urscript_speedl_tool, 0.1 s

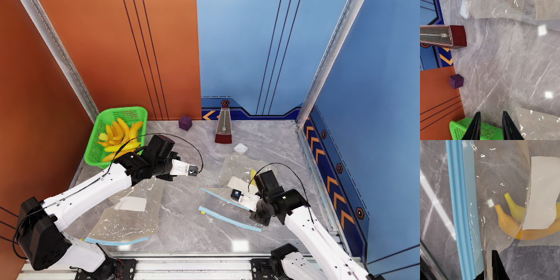R 159 764 310, -19 94 29, 40 -20 90, 7. L -127 679 455, 32 77 56, -18 63 -76, 25. Camera 880, 0 76 65, 100 0 0

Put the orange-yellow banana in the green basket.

speedl(in_tool([0.000, 0.000, 0.000, 0.00, 0.00, 0.00]), a=5) # right
rq_move(255) # right
speedl(in_tool([0.096, 0.046, -0.006, -0.01, 0.21, 0.10]), a=5) # left
rq_move(186) # left
